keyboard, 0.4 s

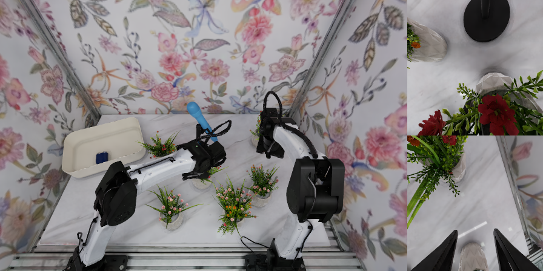R 294 669 459, 29 93 21, 89 -18 -41, 61. L -43 706 386, -17 92 37, 98 19 -1, 11. Camera 794, 0 77 64, 100 0 0

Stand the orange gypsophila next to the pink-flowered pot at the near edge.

R> d31 f9 w81 i5 e4 L> a76 r2 s27 x11
